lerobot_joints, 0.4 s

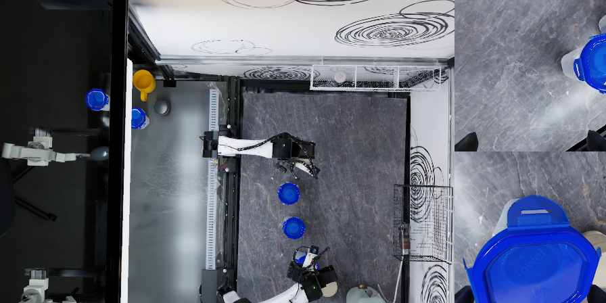R joints 23 102 91 -76 2 -52, 315 -176 153, 6 0 -100, 96 -27 6, 93. L joints -2 74 79 -76 11 31, 261 261 233, 29 -21 -93, -57 -82 1, 94. Camera 23 256 2016, -1 2 -100, 100 2 -1
{"right_j1.pos": 23.2, "right_j2.pos": 101.9, "right_j3.pos": 90.6, "right_j4.pos": -75.8, "right_j5.pos": 1.8, "right_j6.pos": -51.7, "right_grip.pos": 99, "left_j1.pos": -1.9, "left_j2.pos": 74.0, "left_j3.pos": 78.5, "left_j4.pos": -76.3, "left_j5.pos": 11.0, "left_j6.pos": 30.7, "left_grip.pos": 99}

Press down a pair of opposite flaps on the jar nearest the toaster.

{"right_j1.pos": 23.1, "right_j2.pos": 103.8, "right_j3.pos": 90.3, "right_j4.pos": -76.3, "right_j5.pos": 0.1, "right_j6.pos": -51.8, "right_grip.pos": 100, "left_j1.pos": -1.9, "left_j2.pos": 74.0, "left_j3.pos": 78.5, "left_j4.pos": -76.3, "left_j5.pos": 11.0, "left_j6.pos": 30.7, "left_grip.pos": 100}
